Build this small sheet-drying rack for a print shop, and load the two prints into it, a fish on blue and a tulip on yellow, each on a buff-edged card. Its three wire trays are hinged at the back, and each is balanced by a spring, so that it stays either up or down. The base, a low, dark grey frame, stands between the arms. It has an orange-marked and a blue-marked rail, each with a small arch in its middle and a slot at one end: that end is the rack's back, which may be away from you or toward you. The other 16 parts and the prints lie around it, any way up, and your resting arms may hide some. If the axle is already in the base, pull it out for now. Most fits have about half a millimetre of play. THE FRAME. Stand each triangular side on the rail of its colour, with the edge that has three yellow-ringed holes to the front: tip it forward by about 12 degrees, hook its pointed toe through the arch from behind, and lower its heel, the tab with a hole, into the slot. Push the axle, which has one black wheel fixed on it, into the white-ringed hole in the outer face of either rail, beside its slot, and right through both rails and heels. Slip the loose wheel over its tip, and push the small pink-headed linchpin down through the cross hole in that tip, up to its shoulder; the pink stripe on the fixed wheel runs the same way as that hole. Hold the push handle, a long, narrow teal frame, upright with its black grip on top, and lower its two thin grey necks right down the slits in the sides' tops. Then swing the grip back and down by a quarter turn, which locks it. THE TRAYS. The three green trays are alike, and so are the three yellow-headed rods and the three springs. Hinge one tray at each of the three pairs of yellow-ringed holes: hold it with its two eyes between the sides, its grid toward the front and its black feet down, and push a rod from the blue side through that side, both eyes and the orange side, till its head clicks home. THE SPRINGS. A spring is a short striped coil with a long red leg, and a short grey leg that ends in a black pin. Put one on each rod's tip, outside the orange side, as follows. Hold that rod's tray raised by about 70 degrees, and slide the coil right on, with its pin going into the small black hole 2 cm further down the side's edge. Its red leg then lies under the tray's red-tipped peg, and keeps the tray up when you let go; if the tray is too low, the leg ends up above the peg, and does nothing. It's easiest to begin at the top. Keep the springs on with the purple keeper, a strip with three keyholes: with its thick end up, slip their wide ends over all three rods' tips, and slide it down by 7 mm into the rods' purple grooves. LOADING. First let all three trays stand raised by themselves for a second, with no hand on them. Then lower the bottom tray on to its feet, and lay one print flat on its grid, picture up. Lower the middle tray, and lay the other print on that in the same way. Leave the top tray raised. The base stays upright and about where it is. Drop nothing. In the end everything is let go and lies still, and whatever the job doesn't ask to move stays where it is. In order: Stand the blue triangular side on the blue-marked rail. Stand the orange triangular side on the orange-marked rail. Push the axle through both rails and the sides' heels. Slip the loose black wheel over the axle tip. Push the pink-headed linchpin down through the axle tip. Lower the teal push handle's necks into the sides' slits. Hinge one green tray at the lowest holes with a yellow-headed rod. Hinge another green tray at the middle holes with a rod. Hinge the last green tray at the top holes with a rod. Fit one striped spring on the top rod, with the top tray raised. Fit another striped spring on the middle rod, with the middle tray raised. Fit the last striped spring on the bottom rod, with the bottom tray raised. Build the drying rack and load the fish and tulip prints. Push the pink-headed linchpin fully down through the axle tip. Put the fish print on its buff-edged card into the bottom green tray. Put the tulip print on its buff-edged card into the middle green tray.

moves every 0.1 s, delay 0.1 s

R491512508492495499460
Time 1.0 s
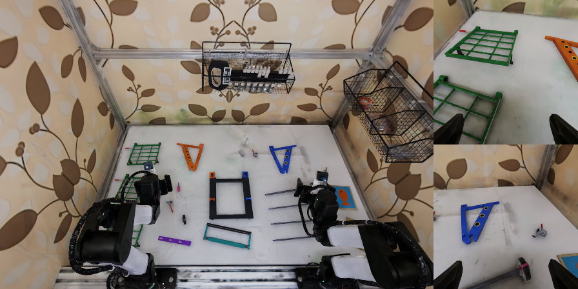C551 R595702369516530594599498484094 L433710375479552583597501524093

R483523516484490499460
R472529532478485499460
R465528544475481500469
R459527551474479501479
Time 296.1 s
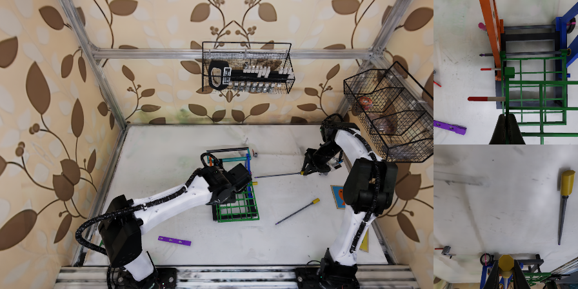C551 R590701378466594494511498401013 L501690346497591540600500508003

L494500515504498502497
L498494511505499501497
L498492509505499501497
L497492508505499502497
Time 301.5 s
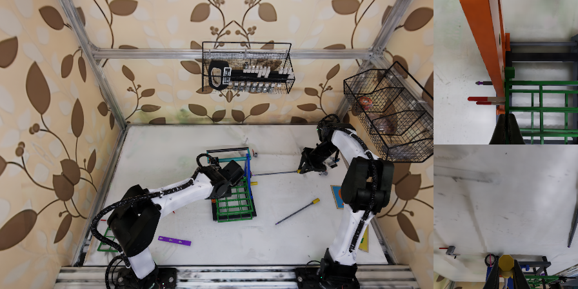C551 R588703381465593497511501401013 L498701358495590543599501511003

L501496503
L501496503
L502496502
L502497501
L501498500
hold
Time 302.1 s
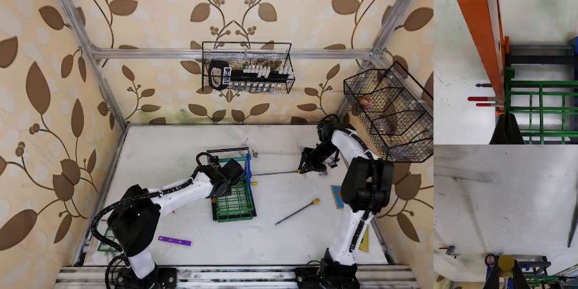C551 R588703381465593497511501401013 L499700358495590544599500511003

hold
R498499499
R497499499
R496499499
R495498500
R493498500
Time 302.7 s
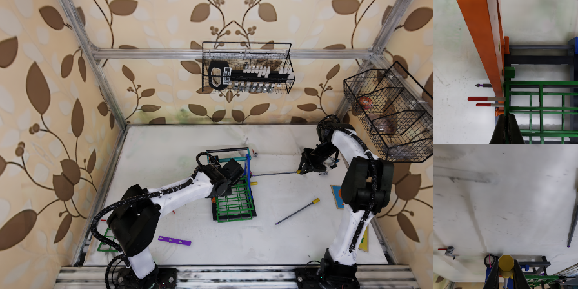C551 R587704380465593496510500401013 L499700358495590544599500511003

R492497501
R492497501
R492497502
R492497502
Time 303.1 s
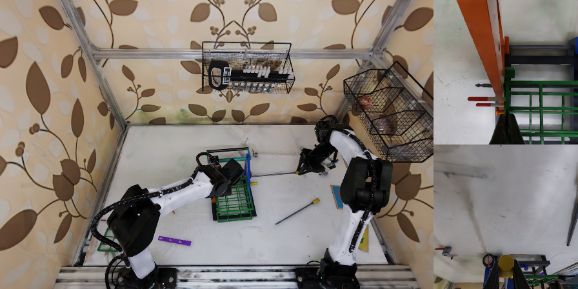C551 R586704380465593495510499401013 L499700358495590544599500511003

R491497503
R491497503
R489497504
R487498504
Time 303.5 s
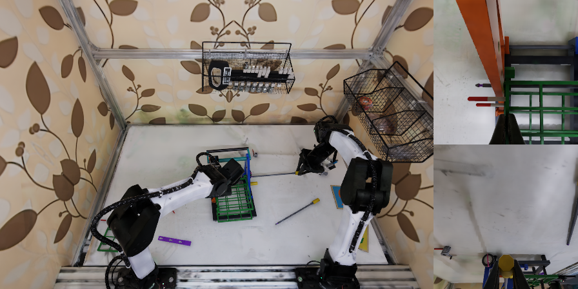C551 R585703379465594496510499401013 L499700358495590544599500511003

R485498504
R500500500500500500490
hold
hold
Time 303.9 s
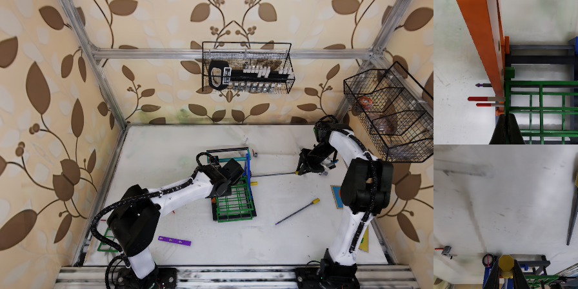C551 R585703379466594496510499401013 L499700358495590544599500511003

hold
R502500500
R505500500
R506500503500499502490
R507500506501498503490
R507500507501499502490
R506502508
R502505505
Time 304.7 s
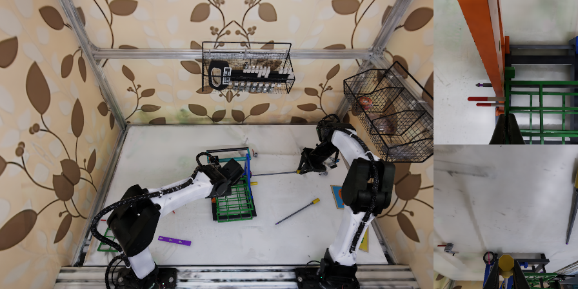C551 R587701380464593497510501401013 L499700358495590544599500511003

R499506504
R498505504
R498505504
R499505504
R500505504
R500505504
R500505504
R500503503
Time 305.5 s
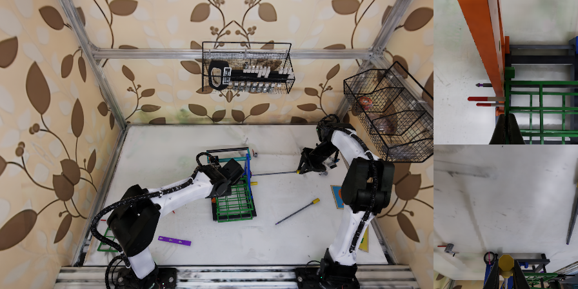C551 R586703380464593496510500401013 L499700358495590544599500511003

R500501502
R500499502
R500499502
hold
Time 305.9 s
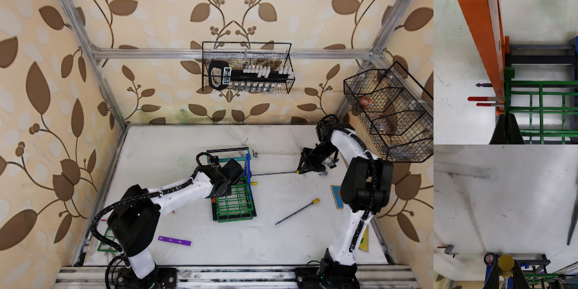C551 R587703381464593496510500401013 L499700358495590544599500511003

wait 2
R499502500
R500503500
R499503500
R499503499
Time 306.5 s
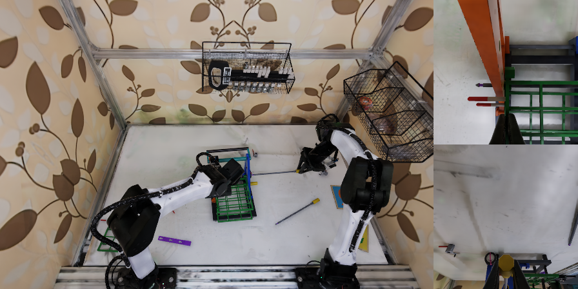C551 R586703381464593497511501401013 L499700358495590544599500511003

R497503498
R496503498
R496503497
R496503497
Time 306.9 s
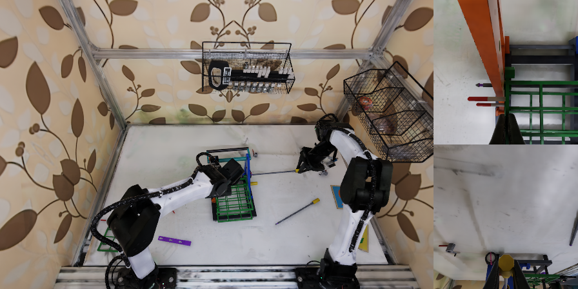C551 R585703382464593497511501401013 L499700358495590544599500511003

R496503496
R495503496
R494503495
R493503495
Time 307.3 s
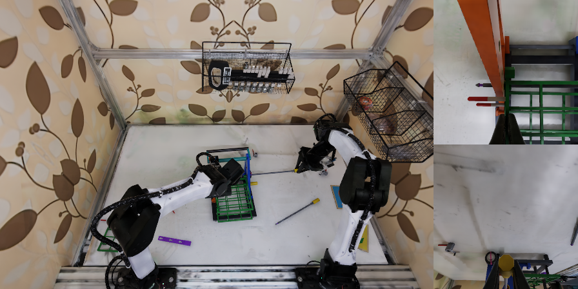C551 R584703381464593497512501401013 L499700358495590544599500511003

R493503496
R493501496
R494501497
R494501496
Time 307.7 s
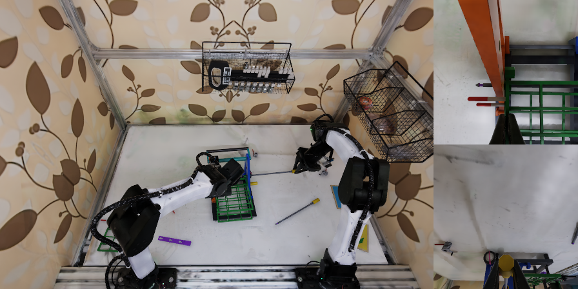C551 R582703381464593496512500401013 L499700358495590544599500511003

R493500496500502499490
R491500496
R489499497
R491498497
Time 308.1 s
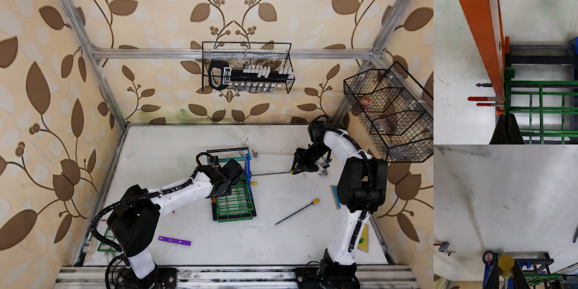C551 R579704381464593495512499401013 L499700358495590544599500511003

R496497497501502498490
R497497497501502498490
R496496498501502498490
R496496498502502498490
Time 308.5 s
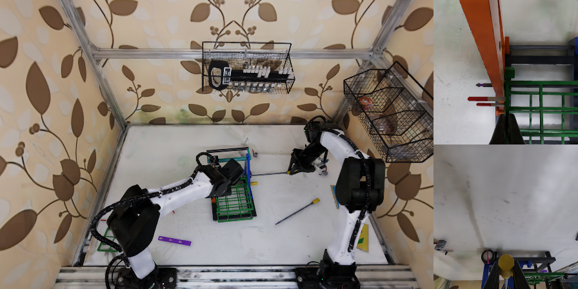C551 R577704380463593494512499401013 L499700358495590544599500511003

R494496497502502498490
R494496497502502498490
R495495498502502498490
R495495498502502498490
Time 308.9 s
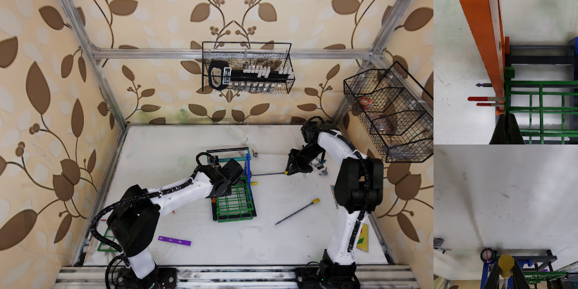C551 R574705380463593494512499401013 L499700358495590544599500511003

R495495498502502497490
R496495498502502497490
R495495498502502497490
R495495498502502498490
